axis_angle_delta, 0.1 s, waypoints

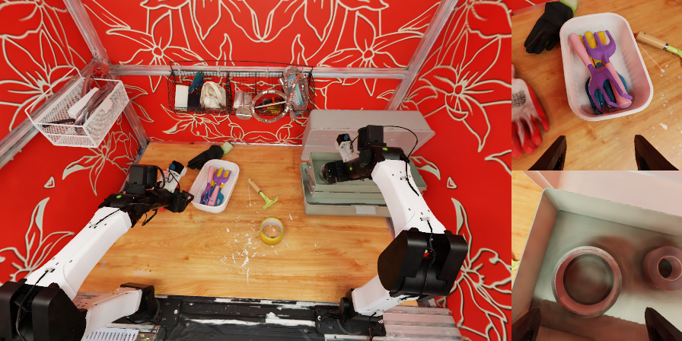R 400 -298 207, 52 14 -85, 24 -97 -1, 92. L 323 235 163, 63 -29 -72, -42 -91 1, 60. Camera -98 -34 794, 65 3 -76, 4 -100 -1

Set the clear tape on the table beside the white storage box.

right position: 0.7 0.3 0.1; rotation: 0.18 -0.89 0.41 2.7; gripper: 9.2
left position: 0.1 -0.1 0.0; rotation: 0.05 -0.92 0.40 0.3
